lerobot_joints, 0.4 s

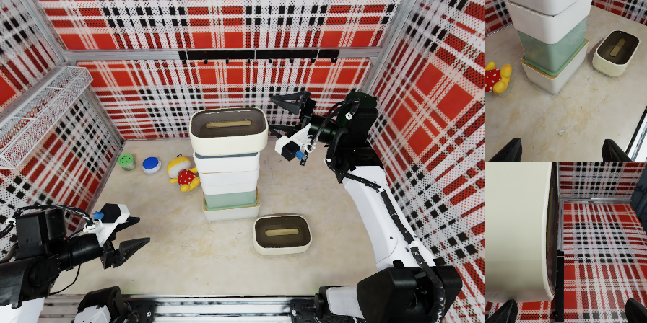R joints 2 83 82 3 -63 -89, 377 -145 460, 43 90 3, -4 -1 100, 88. L joints 12 35 50 -67 51 45, 159 202 265, 53 -68 -50, -79 -61 -1, 62. Camera -53 -65 795, 64 0 -77, -1 -100 -1
{"right_j1.pos": 1.9, "right_j2.pos": 82.8, "right_j3.pos": 82.0, "right_j4.pos": 2.5, "right_j5.pos": -63.2, "right_j6.pos": -89.5, "right_grip.pos": 92, "left_j1.pos": 12.2, "left_j2.pos": 34.6, "left_j3.pos": 50.1, "left_j4.pos": -67.0, "left_j5.pos": 51.5, "left_j6.pos": 44.9, "left_grip.pos": 65}

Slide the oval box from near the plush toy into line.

{"right_j1.pos": 4.1, "right_j2.pos": 82.7, "right_j3.pos": 80.8, "right_j4.pos": 2.1, "right_j5.pos": -60.4, "right_j6.pos": -89.5, "right_grip.pos": 92, "left_j1.pos": 12.2, "left_j2.pos": 34.6, "left_j3.pos": 50.1, "left_j4.pos": -67.0, "left_j5.pos": 51.5, "left_j6.pos": 44.9, "left_grip.pos": 66}
